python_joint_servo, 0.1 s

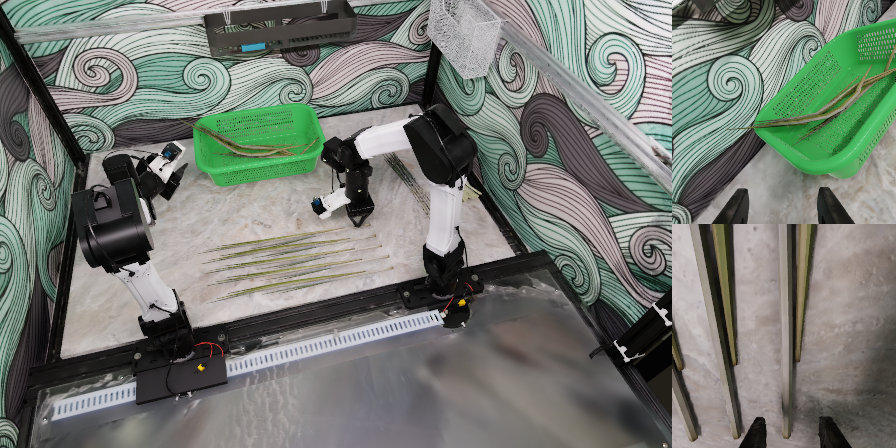R joints 29 100 60 -52 0 -61, 248 -164 34, -2 -1 -100, 100 0 -2, 32. L joints 9 86 35 38 40 42, 412 256 188, 83 -53 -17, -53 -66 -54, 41. Camera -509 94 929, 63 -17 -75, -26 -97 0
right.servo_j([0.501, 1.740, 1.052, -0.915, -0.002, -1.061])
right.gripper.move(0.032)
left.servo_j([0.162, 1.507, 0.610, 0.670, 0.701, 0.727])
left.gripper.move(0.041)

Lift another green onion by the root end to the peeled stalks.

right.servo_j([0.501, 1.755, 1.023, -0.865, -0.003, -1.062])
left.gripper.move(0.042)
